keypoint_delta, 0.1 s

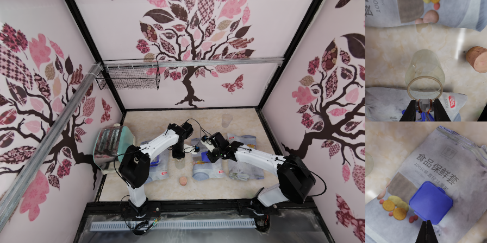R 137 817 415, -31 88 36, 76 0 65, 0. L -45 795 395, -1 100 -1, 3 -1 -100, 22. Camera 914, -2 77 64, 100 3 0

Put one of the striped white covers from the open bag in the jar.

R500500500500500500500500500 L499507501502499508502499494
